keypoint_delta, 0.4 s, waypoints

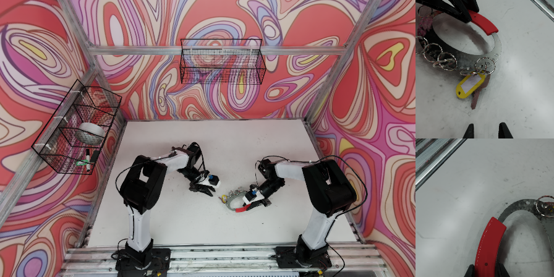R 169 845 307, -66 64 -40, -51 1 86, 18. L 14 823 364, 66 66 -36, -48 -1 -88, 21. Camera 880, 0 77 63, 100 0 0

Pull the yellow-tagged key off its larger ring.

R500500500491500516509500484 L525514512473509487479509472
